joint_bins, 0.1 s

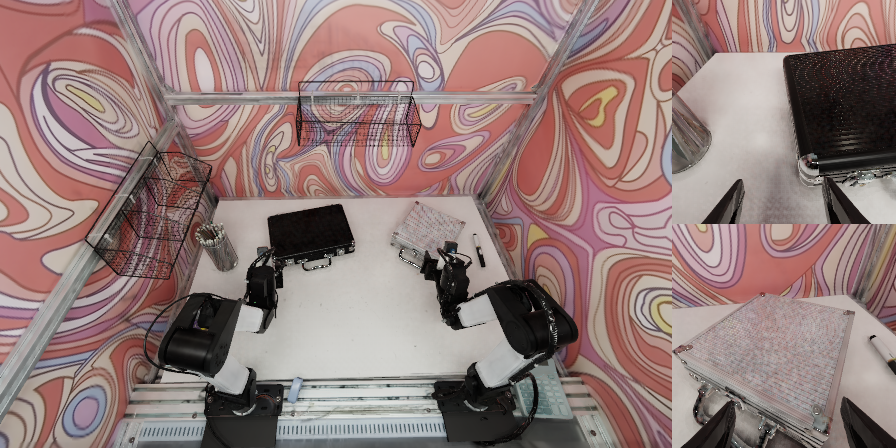R joints 11 96 20 60 19 5, 390 -281 95, 96 -14 -26, -14 -99 0, 77. L joints -11 91 20 47 -21 -3, 375 288 76, 91 18 -38, 15 -98 -9, 58. Camera -125 62 892, 64 -1 -77, -2 -100 0

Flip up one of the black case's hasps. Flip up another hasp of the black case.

147 124 133 114 139 133 127 111 137 131 128 114 117 88
